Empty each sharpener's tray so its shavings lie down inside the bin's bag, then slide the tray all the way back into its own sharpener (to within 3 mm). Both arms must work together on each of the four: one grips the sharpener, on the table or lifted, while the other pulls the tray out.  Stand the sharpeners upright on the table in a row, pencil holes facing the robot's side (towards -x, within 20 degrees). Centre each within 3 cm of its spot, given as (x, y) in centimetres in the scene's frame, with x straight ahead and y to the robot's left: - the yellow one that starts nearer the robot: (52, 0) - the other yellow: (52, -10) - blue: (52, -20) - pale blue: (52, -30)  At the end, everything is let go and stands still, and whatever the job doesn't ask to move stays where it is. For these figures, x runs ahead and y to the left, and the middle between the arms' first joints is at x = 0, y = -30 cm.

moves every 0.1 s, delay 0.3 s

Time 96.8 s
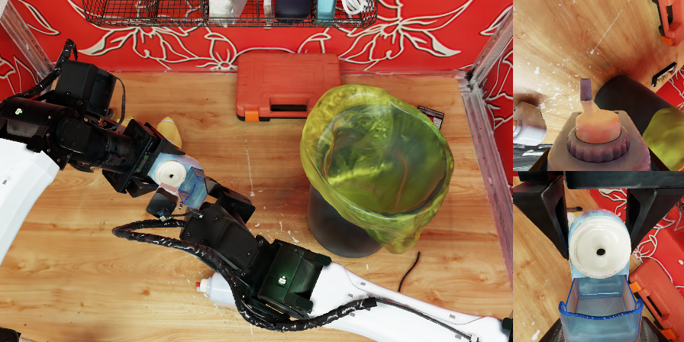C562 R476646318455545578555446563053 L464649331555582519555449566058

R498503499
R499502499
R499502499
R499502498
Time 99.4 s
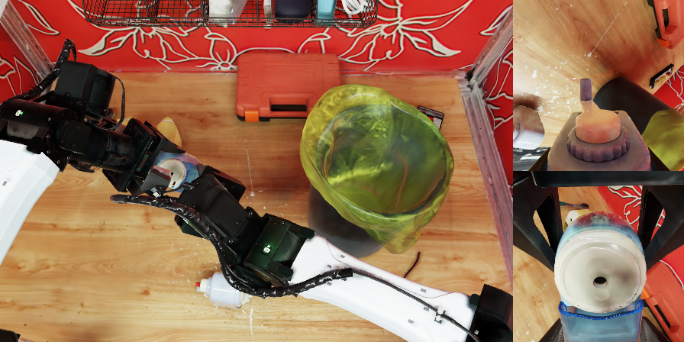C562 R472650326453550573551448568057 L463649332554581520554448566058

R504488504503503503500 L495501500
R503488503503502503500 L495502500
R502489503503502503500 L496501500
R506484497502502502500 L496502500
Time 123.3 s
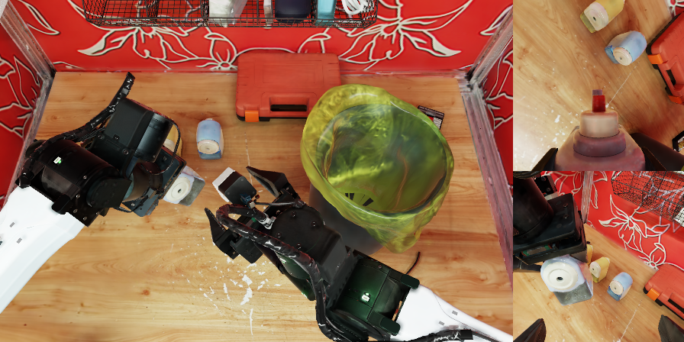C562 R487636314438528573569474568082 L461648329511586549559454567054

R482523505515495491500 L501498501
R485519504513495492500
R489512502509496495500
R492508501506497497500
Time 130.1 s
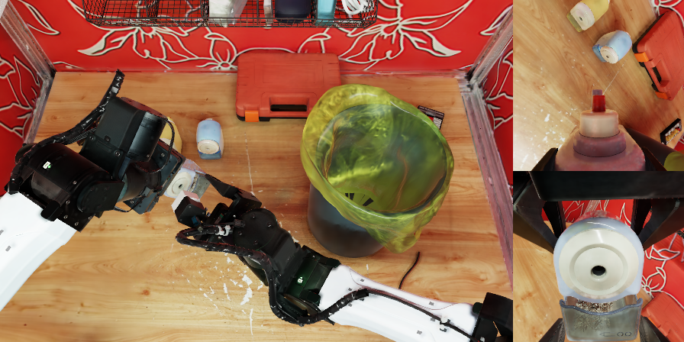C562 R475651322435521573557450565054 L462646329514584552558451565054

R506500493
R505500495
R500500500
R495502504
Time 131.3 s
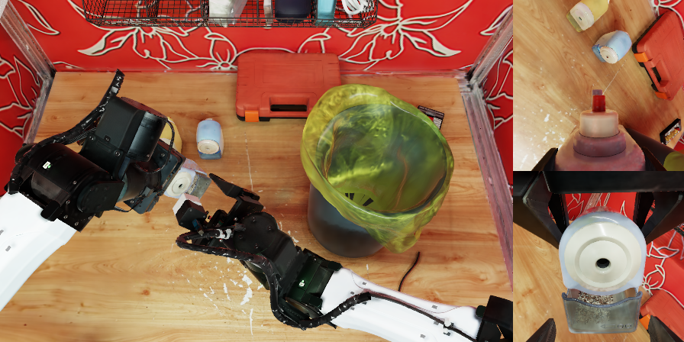C562 R475651321436521573557450565067 L462646329514584552558450565054

R497499503
R498500501
hold
hold
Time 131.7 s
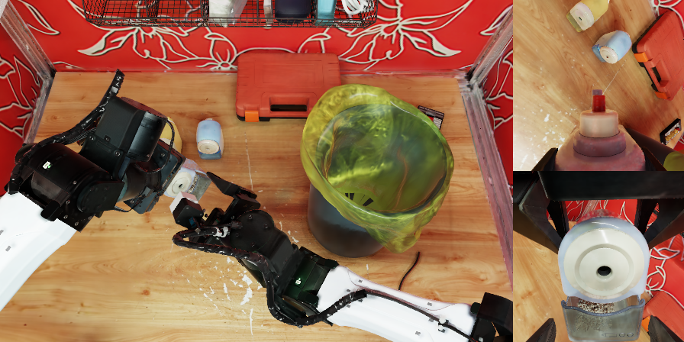C562 R474651322436521573557450565067 L462646329514584552558450565054

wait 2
R499500502
R497501504
R498500503500499501460
R499499502500499501460
R499499500500499501460
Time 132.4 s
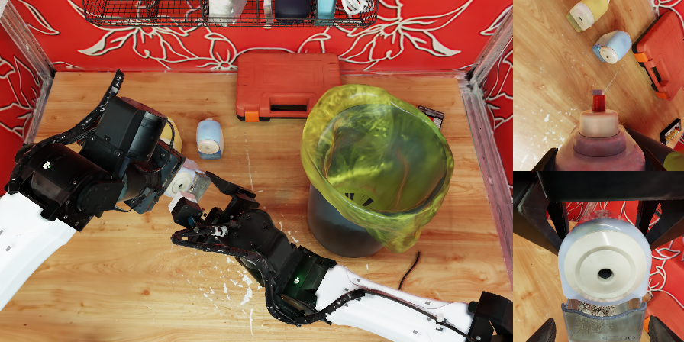C562 R474651322436522573557449565067 L462646329514584552558450565054

R499499499500499500460
R499499499500499500460
R501499498
R502499497
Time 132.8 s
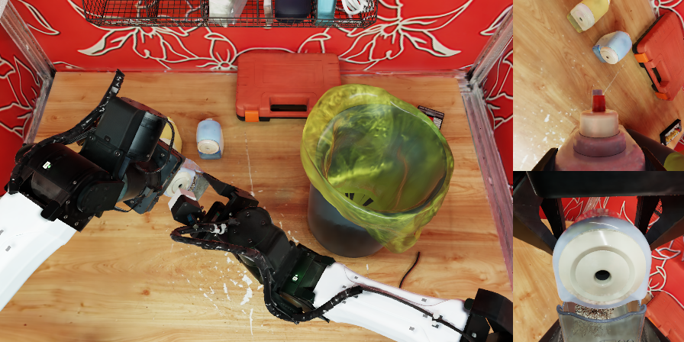C562 R474652323436521574557450565053 L462646329513584552558451565054

R506498492
R511498488
R518496481
R525494475
R528493469
R530493466
R539483465501502501490
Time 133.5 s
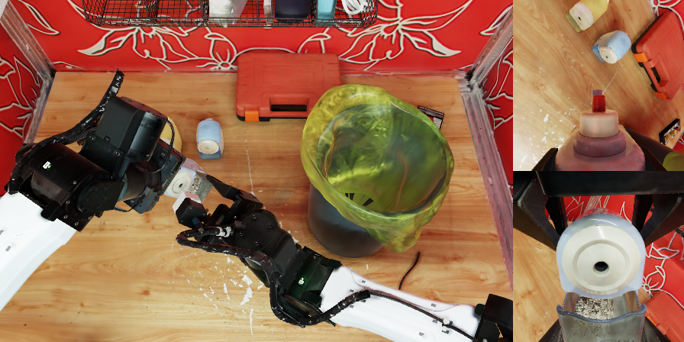C562 R477650320435521573557450565053 L462646329514584552558450565054

R547474466501503502490
R556464478501508501490
R558461488501511499490
R560464500500515494490
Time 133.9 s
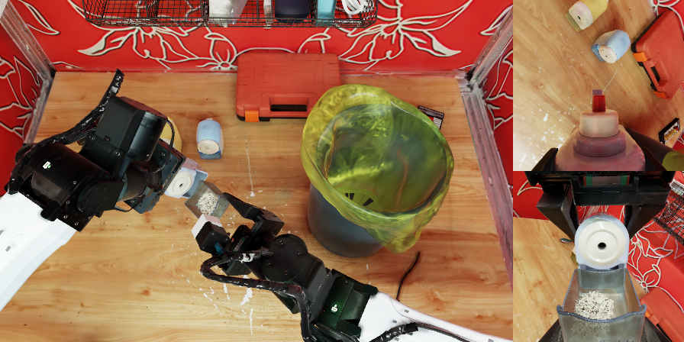C562 R487643309433518572557449565053 L462646329514584552558450564054

R561463509499518490490
R566462519500522485490 L498502501496500497490
R570466523500524479490 L497503502492500494490
R572478526498525470490 L496506503487500489490
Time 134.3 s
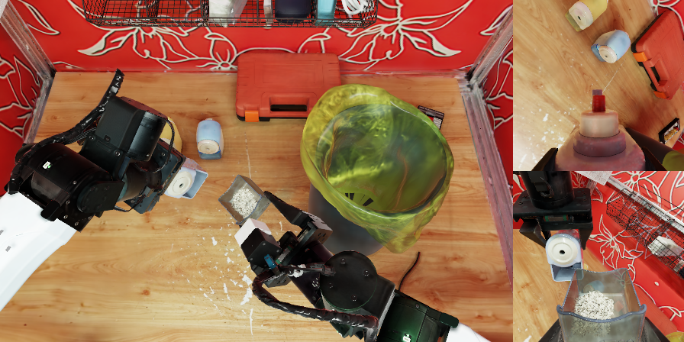C562 R503626306440514579564449557053 L462646329514584552558450564054

R573487527495526463490 L498508502483501486490
R572499529491525454490 L500510499480502484490
R571509529488523447490 L503510497479504482490
R568518525484518441490 L504509494480505483490
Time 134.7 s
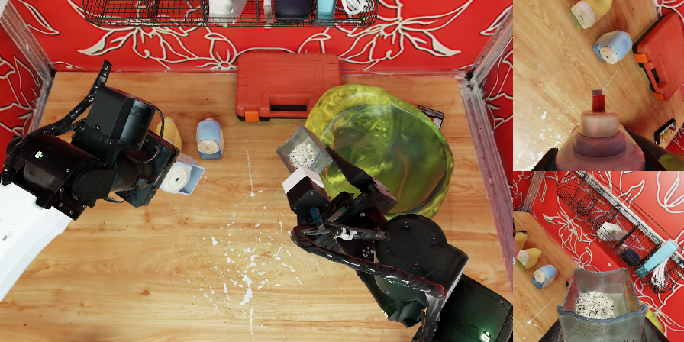C562 R523609315465519592567436539053 L460646332519586547551451570054

R565521521480513437490 L505508493481505484490
R555521514478504434490 L507505490486505488490
R548520509477496433490 L508503489490505492490
R533516500479484432490 L508501489494505495490
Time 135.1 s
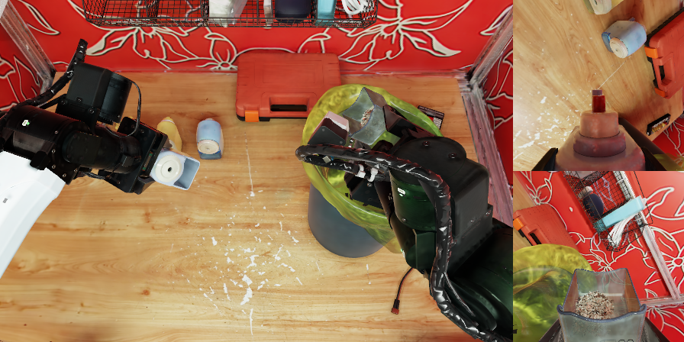C562 R543608327501539592537414536053 L458649334531589533543456579054

R522510495481475432490 L506501491495504496490
R513504493484473440490 L505500493496503497490
R510501494487475447490 L504501493496503497490
R509499495491483463490 L503501495497502498490
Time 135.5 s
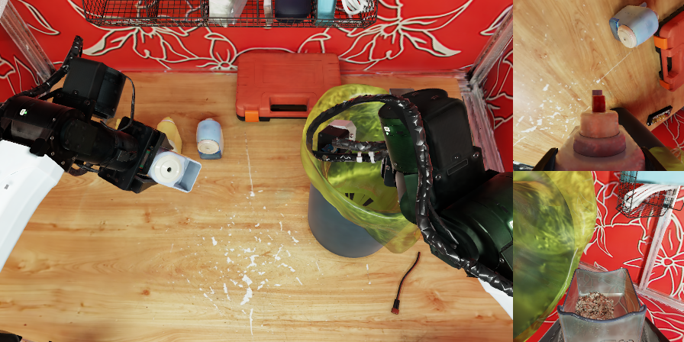C562 R552613331520550584478419554053 L459649333536589527543458580054

R508499495494491476490 L502502497498502499490
R508499495497496486490 L500502499
R508500496498499491490 L500501500
R508501496499501494490
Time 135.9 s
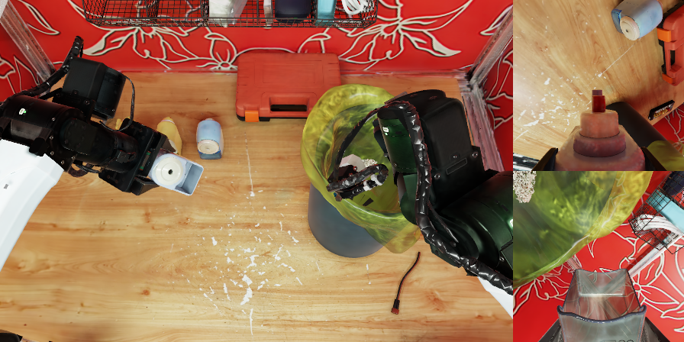C562 R553613330520551584439440551053 L460649332538589524544460580054

R507501496499502495490
R507501496499502497490
R505501496
R503501497
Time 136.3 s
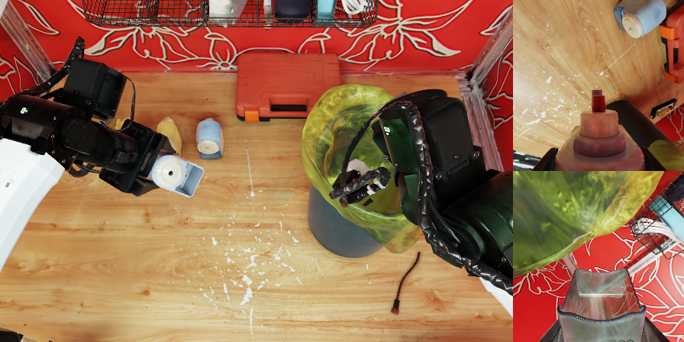C562 R553613330522550584435444551053 L460649332538589523544460580054

R502500498
hold
hold
hold
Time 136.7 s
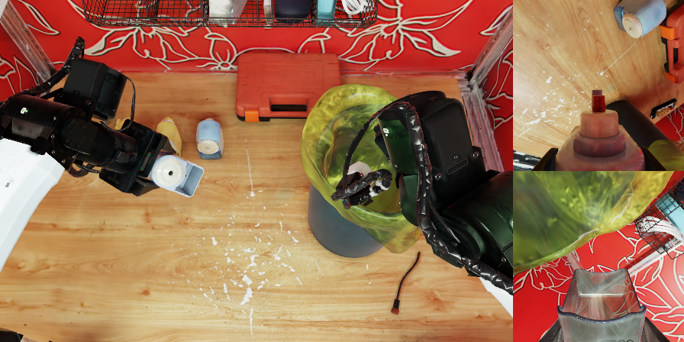C562 R555613329524551583434446552053 L460649332538589523544460580054

hold
hold
hold
hold
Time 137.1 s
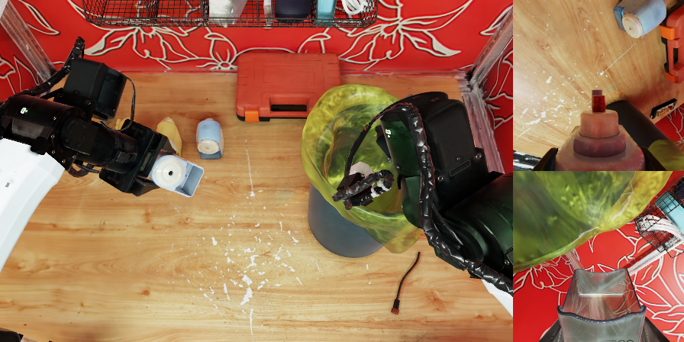C562 R555612329524551583434446552053 L460649332538589523544460580054

R486497496504499509490
R473493492508498519490
R454489487512497533490
R440486484514496544490
R428491483510497554490
R421497482505498561490
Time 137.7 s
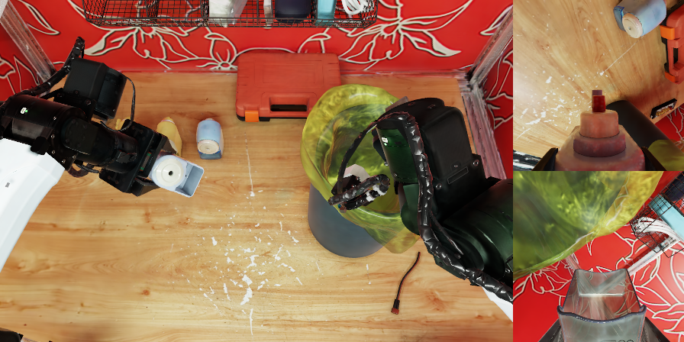C562 R549612326517549586440436548053 L460649332538589523544460580054

R416508482498500564490
R413517481492502565490
R414527483486505562490
R414536485482507559490
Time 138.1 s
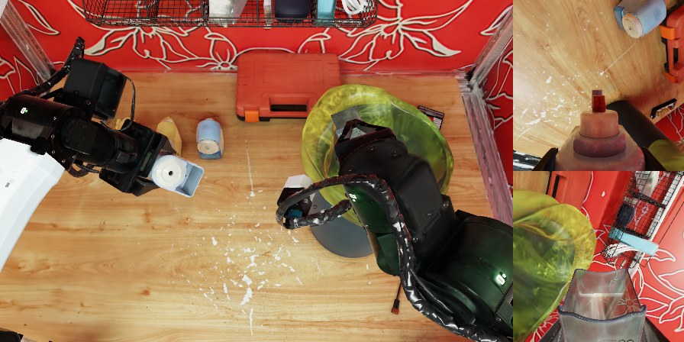C562 R527613319490544589475412540053 L460649332538589523544460580054

R419544488479508552490
R425547489478509548490
R435541494480509541490
R443537497482509535490
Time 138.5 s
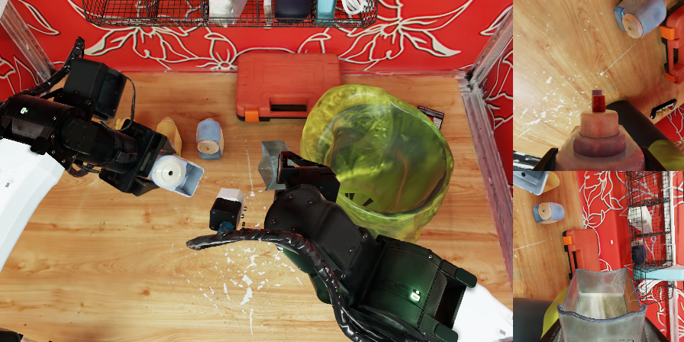C562 R503626313471546584520417553053 L460649332538589523544460580054

R457524505488506526490
R467515510493503519490
R477506510497501513490
R482503508498500510490
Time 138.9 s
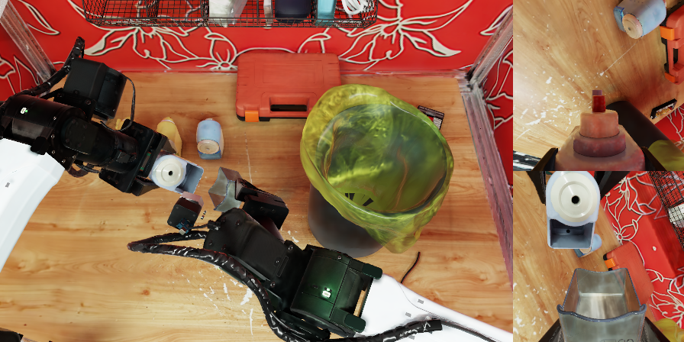C562 R488640313466551579547437562053 L460649332538589524544460580054

R486502506499499507490
R488503503499499505490
R489503502498499504490
R490504502498499504490
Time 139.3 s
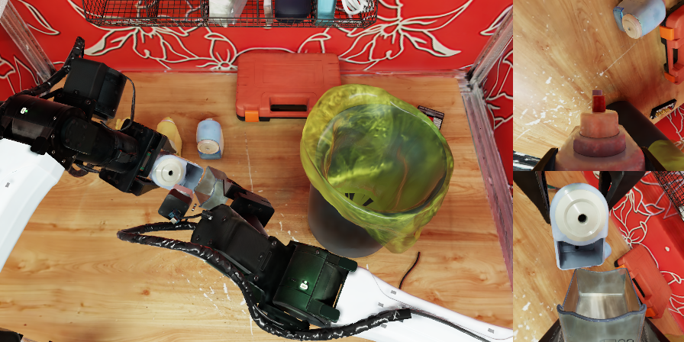C562 R484641315463550579553442562053 L460649332538589524544460580054

R491504501498499503490
R491503501499499504490
R492502501499499503490
R494501501
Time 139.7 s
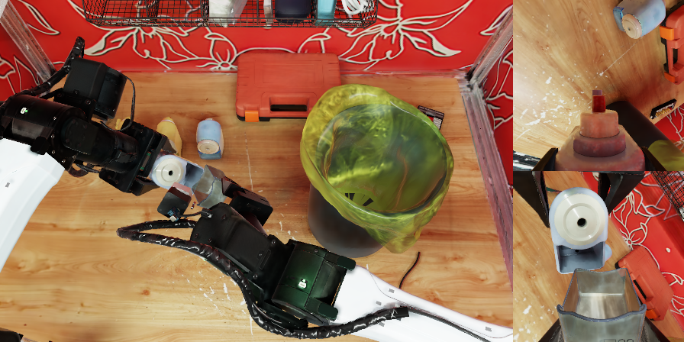C562 R484641315462549578553442562053 L460649332538589524544460580054

R497500500
hold
hold
hold
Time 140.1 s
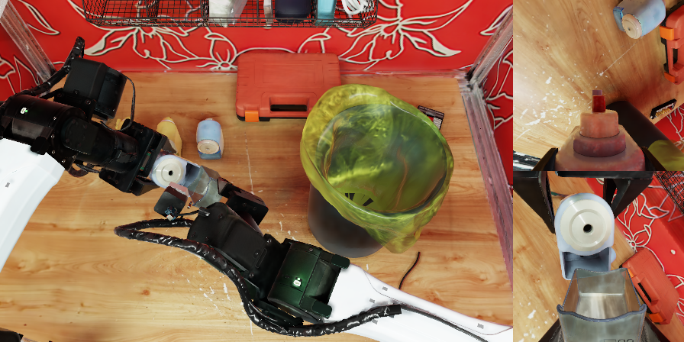C562 R482642316460549577554444563053 L460649332538589524544460580054

hold
R499502504500499501490
R497505508501499502490
R495507510
R493510508
R492509505
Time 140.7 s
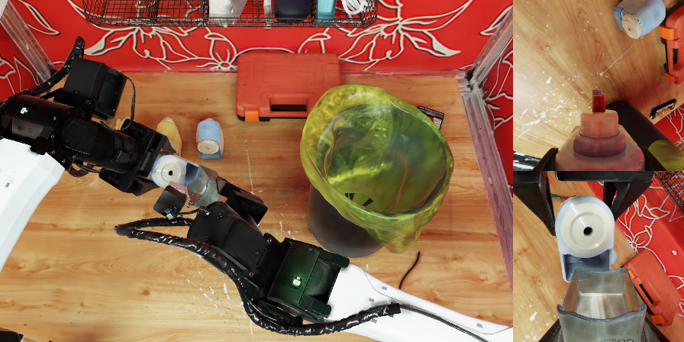C562 R481642317459548578555446563053 L460649332538589524544460580054

R493506503
R493500502
R491495501
R489491501
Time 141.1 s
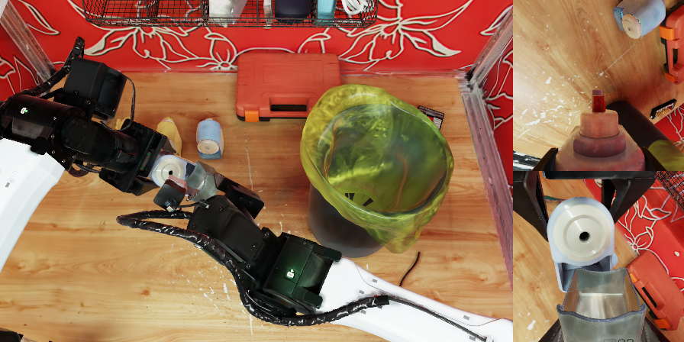C562 R479644319459548578556446563053 L460649332538589524544460580054

R487488501 L502499498
R490490500 L503499497
R493493499 L503499497
R494494497 L502500497
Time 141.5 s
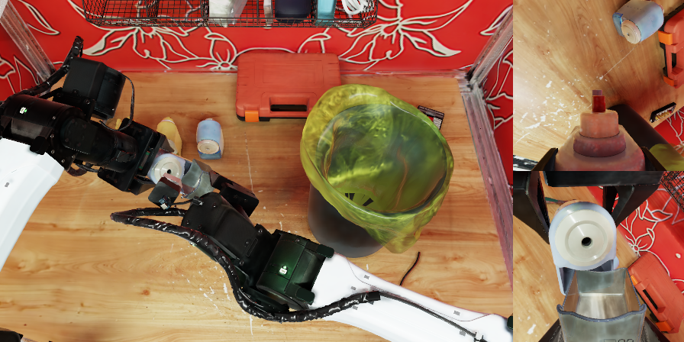C562 R477643320459548578556446563053 L459649333536590525544460580054

R495495496 L500500498
R494500492
R493504488
R492507484
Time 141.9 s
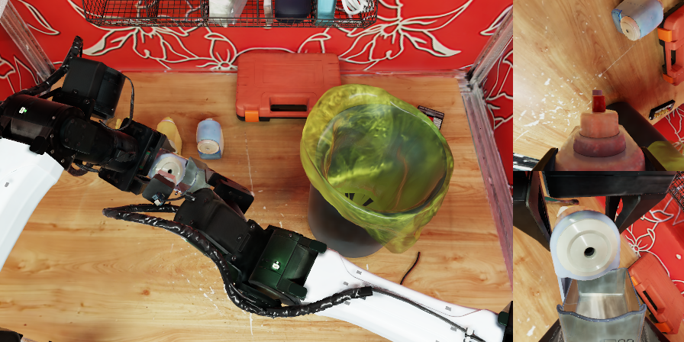C562 R476644321460549577556446563053 L460649332538589524544459580054

R491509483
R495506487 L500500501501501500490
R496505490 L501498503504502500490
R496505491 L502497504507505500490
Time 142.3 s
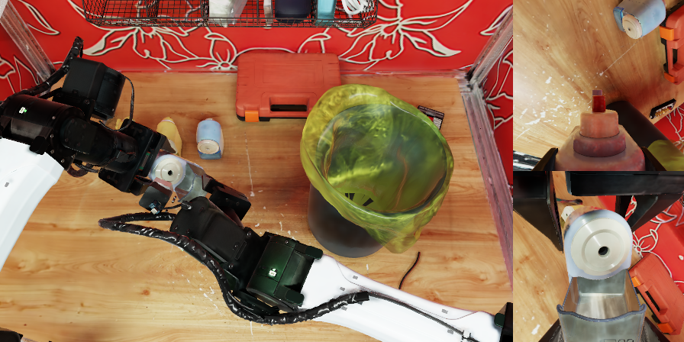C562 R475645318459548578555445563053 L459649331538589523544461581054

R497504492 L503496504509507499490
R496504493 L504495505511509499490
R496503494 L504493505513510499490
R496503495 L505493505514512499490
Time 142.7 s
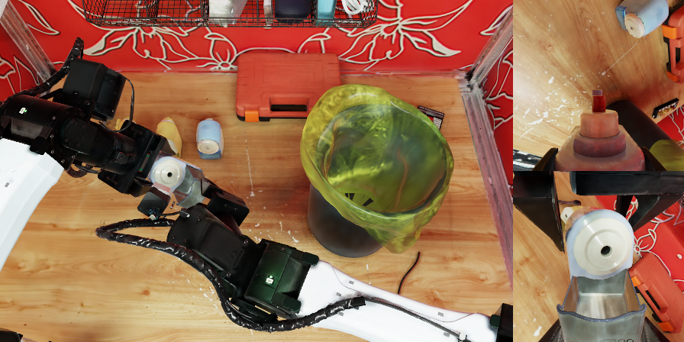C562 R475646317460547579556445562053 L460650331539589523546459579054

R497503497 L506492505515513499490
R497504502 L506493505513511499490
R497504507 L505494505510508499490
R497504507 L504496504507505499490
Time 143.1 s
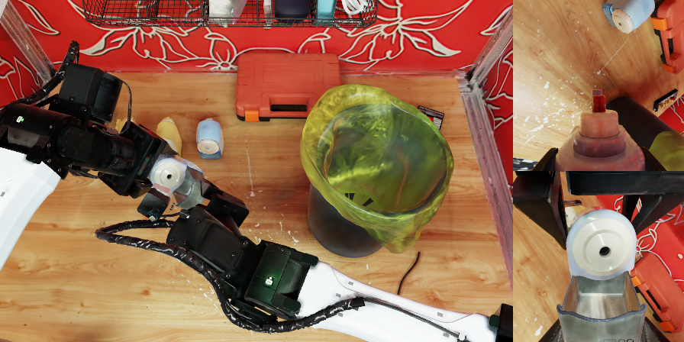C562 R475646317460547578556445562053 L460649332542587528553452570054

R497504504 L503496504506504498490
R497502502 L502496503505503498490
R498502500500497498490 L502496503504502499490
R498501500 L502496502503501499490
